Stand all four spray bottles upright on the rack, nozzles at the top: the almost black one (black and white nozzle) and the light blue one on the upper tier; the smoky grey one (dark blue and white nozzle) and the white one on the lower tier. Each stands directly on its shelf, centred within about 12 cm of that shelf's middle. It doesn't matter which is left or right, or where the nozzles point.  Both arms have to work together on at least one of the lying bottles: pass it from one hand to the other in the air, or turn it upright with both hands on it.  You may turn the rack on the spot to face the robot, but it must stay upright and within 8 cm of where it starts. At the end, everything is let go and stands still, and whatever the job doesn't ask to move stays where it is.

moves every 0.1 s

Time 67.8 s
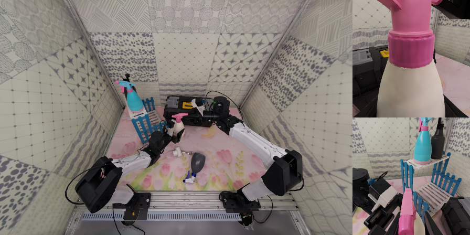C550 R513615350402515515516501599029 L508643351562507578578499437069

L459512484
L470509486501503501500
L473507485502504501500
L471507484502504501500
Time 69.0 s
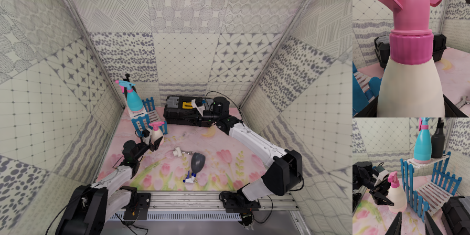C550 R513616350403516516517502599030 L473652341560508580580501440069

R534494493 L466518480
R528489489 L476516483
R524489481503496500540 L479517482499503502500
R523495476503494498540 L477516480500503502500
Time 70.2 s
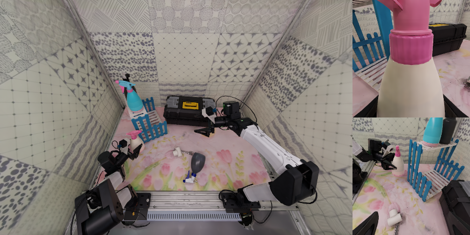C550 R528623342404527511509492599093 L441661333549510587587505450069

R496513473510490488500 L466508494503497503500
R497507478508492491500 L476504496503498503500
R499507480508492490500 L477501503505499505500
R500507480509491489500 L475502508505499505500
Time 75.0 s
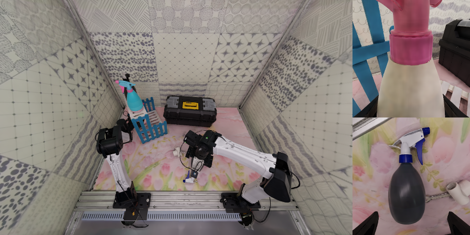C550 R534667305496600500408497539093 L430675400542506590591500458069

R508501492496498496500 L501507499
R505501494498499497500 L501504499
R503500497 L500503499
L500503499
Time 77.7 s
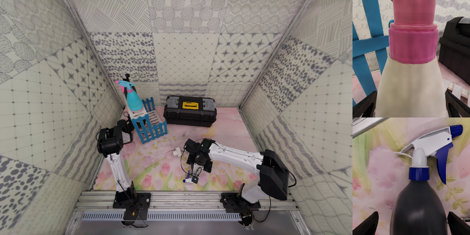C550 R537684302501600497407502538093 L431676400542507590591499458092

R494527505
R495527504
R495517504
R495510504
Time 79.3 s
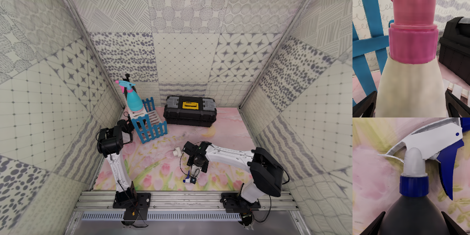C550 R536691303500600498407501538072 L431676400542507590591499458092

R499480499500500500504
R498466500499502503500 L496496492
R497453501498503505500 L493493484
R498457500498504505500 L493491484
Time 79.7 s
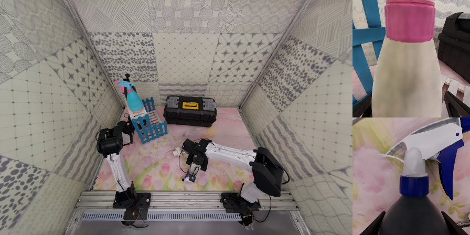C550 R534685304498600496408500539072 L431679397542510590591496458092

R496461501496507510500 L487479479504501501500
R493469501494510515500 L483472474506501501500
R491473502493512517500 L482469466505501501494
R487474504494512518500 L482466464504501502494
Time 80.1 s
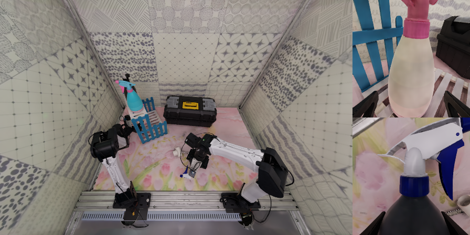C550 R533680306488599490412494547072 L425676388541510591591494460089

R483475504496510518500 L484465463504501502489
R484477504498507515500 L491473475503502502489
R484476505499507515500 L492479474501501501489
R484475507498508516500 L492482471498501500489
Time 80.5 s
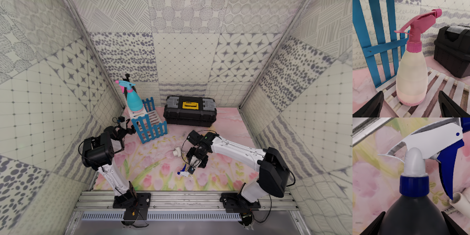C550 R530678306477596485417488554072 L421668378540509591592496461073

R483474509498510518500 L490479463496499500489
R485475508499508516500 L490478472498500501489
R484475508499508516500 L493479472498500500489
R484475507498508517500 L496485469495500499489
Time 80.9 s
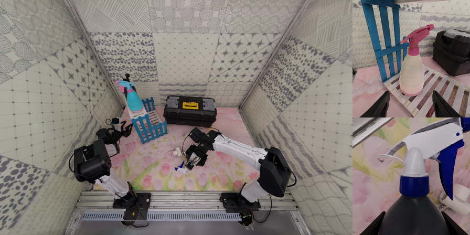C550 R527676308467593484422483561072 L418660370537509592593497463059

R483475508497509518500 L495486461493499498490
R486476507498508515500 L496485470496499499495
R486476505498508515500 L500484470496499498500
R486476506497508516500 L504488468494499497500
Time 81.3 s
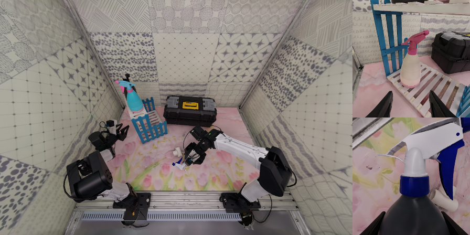C550 R523674311454587483431477568072 L416654359534513593594494467050

R486475507496509518500 L505486461493498496500
R488477506498507515500 L503487471495499498500
R487476506497508516500 L510488473495499497500
R485474507497508518500 L516491473492499495500
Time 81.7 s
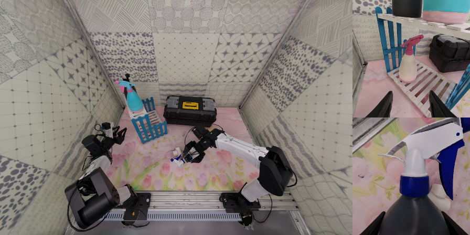C550 R521672313444581482439475575072 L418647349531515594595493470050

R485473509496509519500 L518489471492498495500
R485471510496509519500 L523483474493496496500
R484469511496509520500 L527486479491495496500
R484468511496509520500 L531489481489494495500
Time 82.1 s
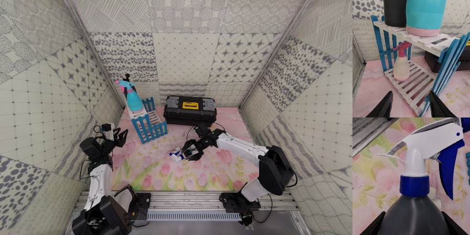C550 R518670316434573482448473581072 L424639342528517594596493472050

R487471508498507516500 L522496488490495494500
R487470508498506517500 L520494491490494494500
R488469510497506518500 L522489494491494495500
R488468512496507519500 L531480492492494496500
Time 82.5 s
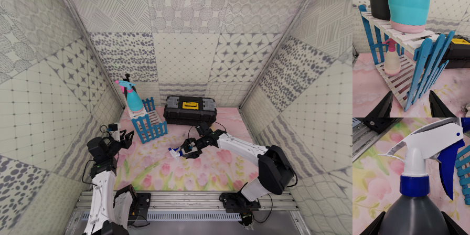C550 R515667319424563484459473587072 L436637338528525593596487474050

R490470510498506516500 L521478494496494498500
R489468510497506517500 L517479495496492497500
R488467512496507518500 L519483497494491496500
R489466514496507519500 L523481497494492496500
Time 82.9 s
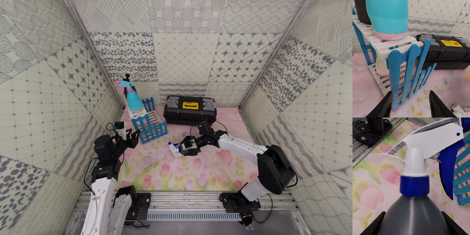C550 R513664322418555486467474591072 L445632336527527592596486476050

R489464517495507520500 L525477498495492497500
R489462519494507522500 L522473499496490498500
R490464517495506520500 L518476500497490498500
R491466517494506519500 L518476501497489498500
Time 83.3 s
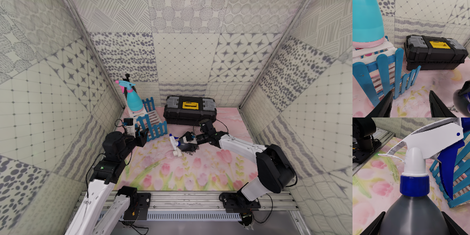C550 R510658328408539490481478596072 L459624334529530591595483475050

R492465517494505519500 L519479503496488498500
R493466517495505518500 L520480504496489498500
R495466517495504518500 L522478504498489498500
R496465516496504517500 L521477504498488498500
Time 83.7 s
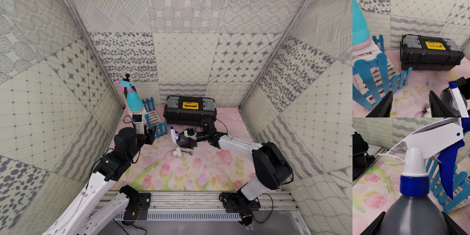C550 R508654333404526493489486598072 L470620335526534590596482479050

R496465516496504517500 L525474504499488497500
R498469512499503513500 L515478504500490497500
R498469511499502513500 L514481503500489497500
R500468512499503513500 L518482502500489498500
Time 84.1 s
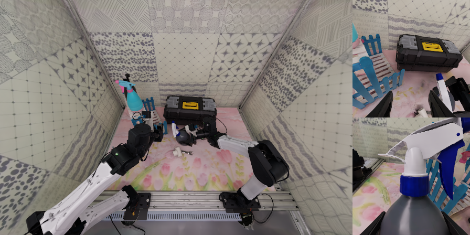C550 R507650337401516496494492600072 L480617336522537590597481484050

R500468514498503514500 L530475501500490497500
R501471511499503512500 L522479502501492497500
R501471510500503512500 L518483502501490498500
R502470509500503512500 L516485501501490498500
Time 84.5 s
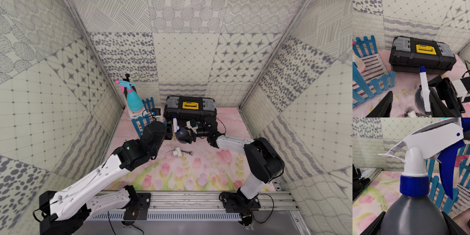C550 R507646341400507498498498600072 L491612335519537591597481487050

R502471509500503512500 L521482501501491498500
R503473509500503511500 L518485500501493498500
R503474507501503509500 L511488501501493498500
R503475506502502508500 L508489500501493499500
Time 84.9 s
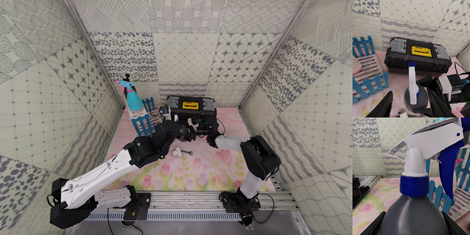C550 R507644343400501500500503600072 L498609335517537591597480491050

R503476505503502508500 L507490501501494499500
R503478505504503507500 L507491500501495499500
R503478505504503507500 L505492500501495499500
R503477505504503507500 L505491500501496499500
